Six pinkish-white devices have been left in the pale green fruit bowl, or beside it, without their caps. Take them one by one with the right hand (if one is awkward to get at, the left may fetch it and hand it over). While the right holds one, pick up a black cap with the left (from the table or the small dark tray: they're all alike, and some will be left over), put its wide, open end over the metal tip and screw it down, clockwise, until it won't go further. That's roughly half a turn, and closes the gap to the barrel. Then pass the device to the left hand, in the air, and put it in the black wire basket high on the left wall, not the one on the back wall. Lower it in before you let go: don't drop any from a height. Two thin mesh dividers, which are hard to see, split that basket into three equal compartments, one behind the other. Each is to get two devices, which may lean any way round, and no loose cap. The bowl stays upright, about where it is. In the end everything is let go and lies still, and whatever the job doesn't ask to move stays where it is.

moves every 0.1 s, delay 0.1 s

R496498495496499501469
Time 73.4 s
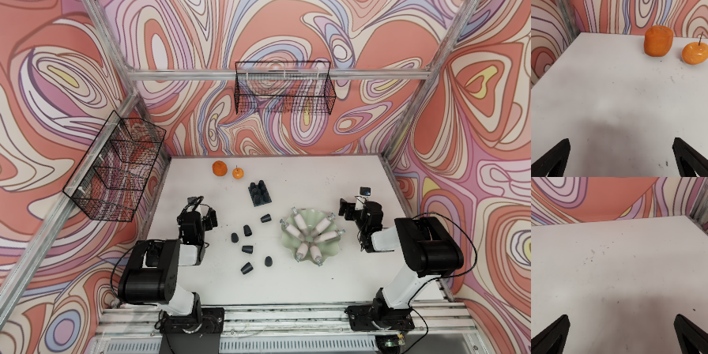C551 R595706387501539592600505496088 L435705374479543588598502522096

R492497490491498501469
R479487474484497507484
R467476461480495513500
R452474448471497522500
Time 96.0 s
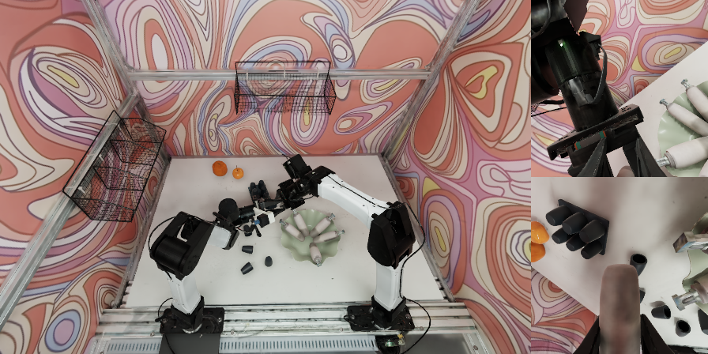C551 R516689374454586522546544423032 L519672360596490526525573436028

R504495500 L486532528484484505490
R503495499500500500529 L487531528484484505490
R503495498500500500529 L487531527484484505490
R503495498500500500525 L487530527485485505490
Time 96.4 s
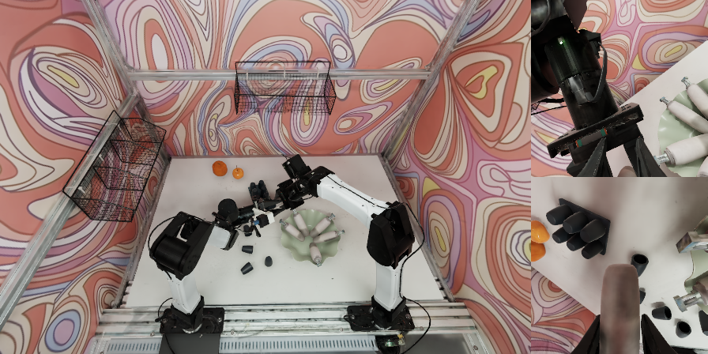C551 R517690373456587521547543423059 L514682367592500539529564429028

R499493500 L501506511496493501490
R497493502501501503500 L510483499505501498490
R496496503 L512476495508504496490
R497498503 L510476495508504496490
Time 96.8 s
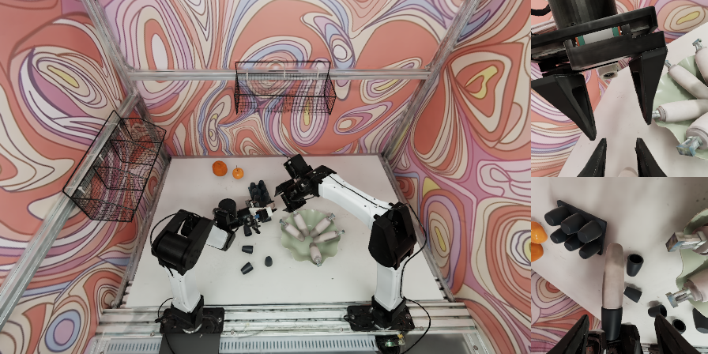C551 R517688373455587521547543423059 L513686369590506544532560427028

R500489500501500502505 L506477496508503496490
R504480497501500503505 L503480497507503497490
R510472493502498502500 L495483489504504498490
R517467490502497500500 L488488481499504499490
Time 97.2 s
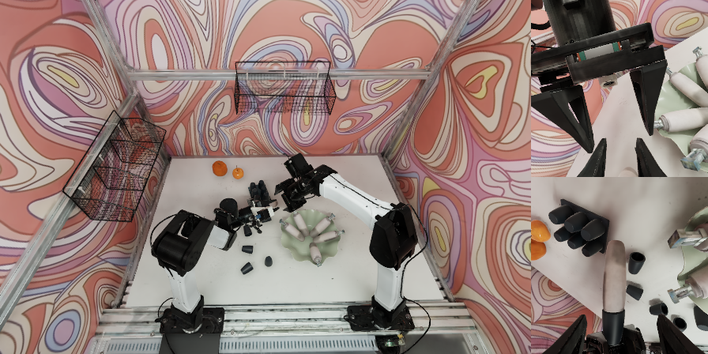C551 R518684373454586522547545424063 L515681368591501542532563429028

R527481482505490493500 L472493474492501500490
R536498473507483487500 L459502470485497502490
R539516462509474481500 L441505485473480501490
R538527456510468478500 L431507499463466499490
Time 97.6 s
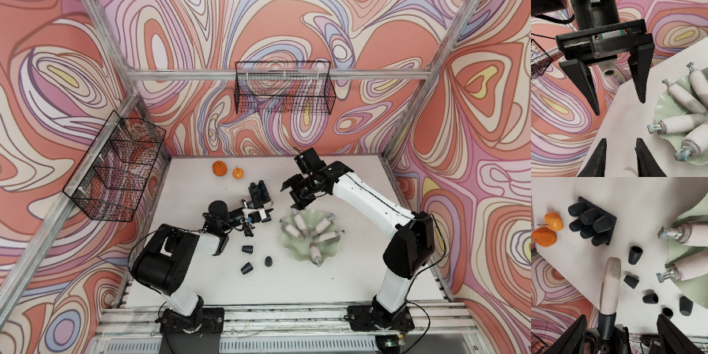C551 R528677364456587523561548438063 L502670360587500549539559430028

R537531456511465477500 L426495516459453494490
R538532456511463477500 L422489529457445490490
R537532455511461477500 L423489533457442487490
R537531455510460477500 L421486534460440486490
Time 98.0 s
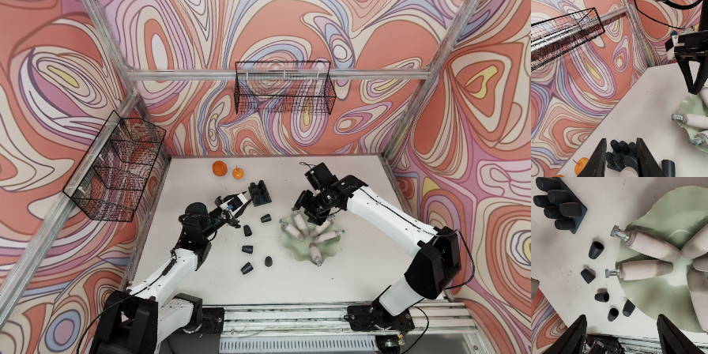C551 R538683352464591521584541464063 L485654364561505579572538442028

R534533456507462480500 L419494534462438486490
R532535458504464481500 L417501533464437487490
R523541470497474483500 L416497530470436487490
R514545481492483484500 L418489526477436489490
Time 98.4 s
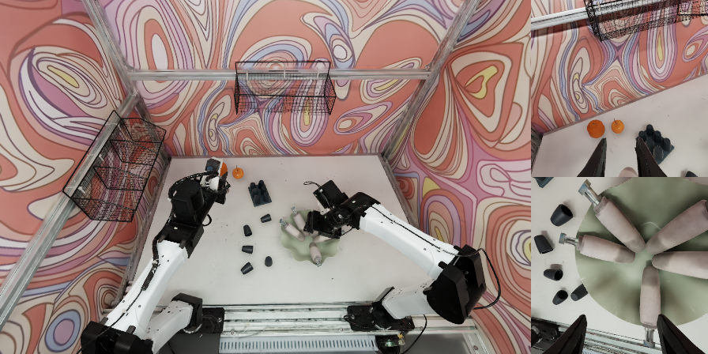C551 R546689340471594516595530497063 L463639376511521597598513486028

R508539490491491487500 L417480520485434492490
R507535491491495489500 L415472516491433494490
R507525492494497492500 L419470515496435498490
R506519492495498494500 L424470515499437501490
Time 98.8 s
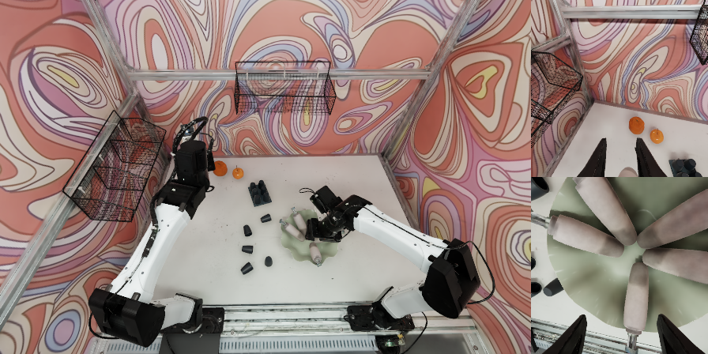C551 R547695339476597511597524502063 L442622386457527586590501544028

R506518493495498494500 L431483523499448502490
R506518493495499494500 L434494530499457502490
R506518493495499494500 L435510528495467503490
R506518493495499494500 L437518527492475504490
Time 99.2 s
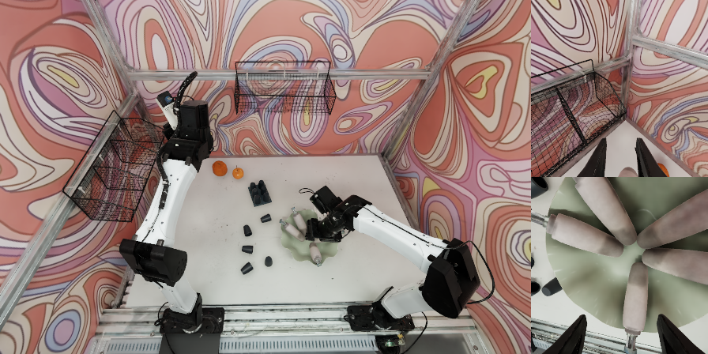C551 R547695339477597510597523503063 L424611398425521562562492578028

R505516493496499495500 L450521516491482504490
R504510495497499496500 L463518509492487503490
R502504498 L480517503492492503490
L488516501492494502490
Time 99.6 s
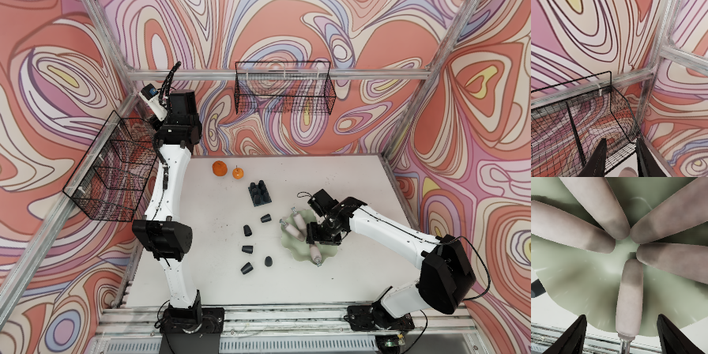C551 R548699337481598507598519503063 L412611403417520552552492585028

L491518501491495502490
L491518501491495502490
L491520502490496502490
L491522502490496502490
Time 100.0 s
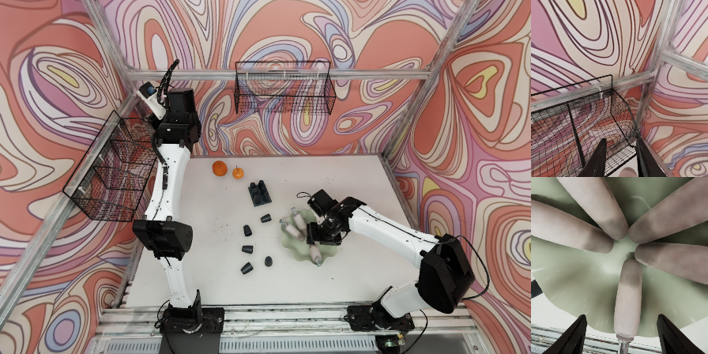C551 R549700337482598506598518503063 L412610402417520552551492586028

L492520502491496502490
L495514501493497501490
L498508500496499501490
L498503499
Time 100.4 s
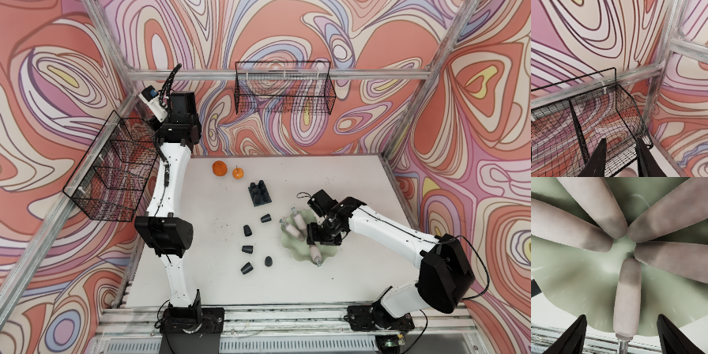C551 R549700337482598506598518503063 L410616404415523547549500587028

L499498498
R499499501 L499496498
L500494497
L500493497
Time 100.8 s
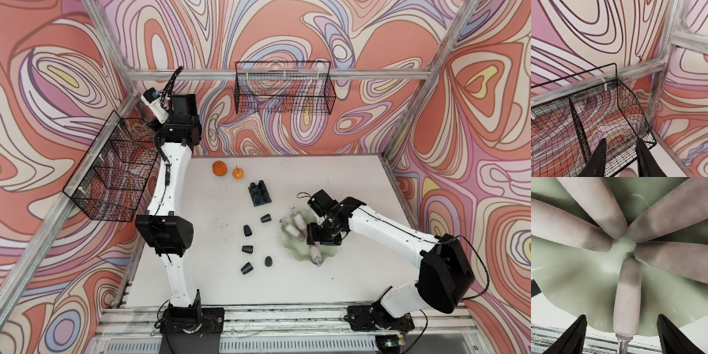C551 R549700337482598506598518503063 L410617404415523547548501588028

L500493497
L500491496
L500492496
L500494497
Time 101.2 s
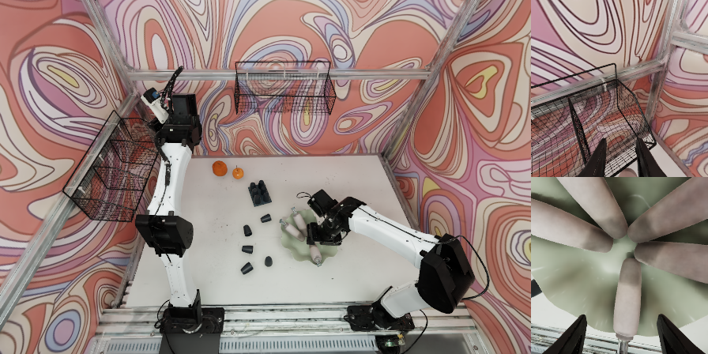C551 R549700337482598506598518503063 L410617404415523547549500587028

L500495498
L500496498
L500497499
L500498499
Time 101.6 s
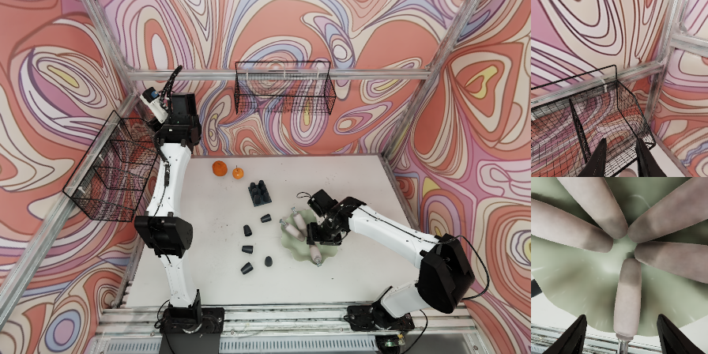C551 R549700337482598506598518503063 L410616403415522548549499587028

L500498499
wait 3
L504484497503502501490
L509468495506505503490
L512457494507507505490
L514450494507509507490
L516450497507510508490
L518458502505512508490
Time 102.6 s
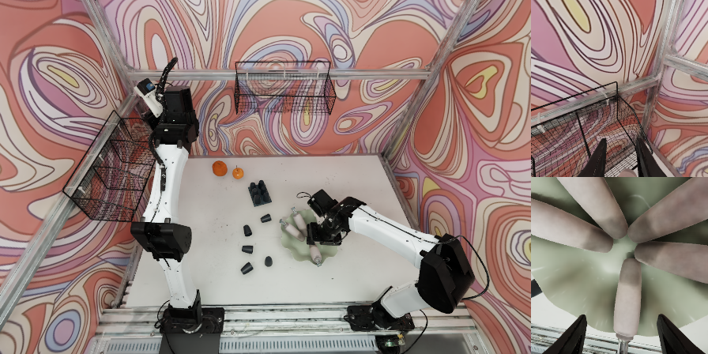C551 R549700337482598506598518503064 L411602399416514552552496585028

L504479513500512507490
L488496521497512505490
L472516530494511503490
L460531537492509501490
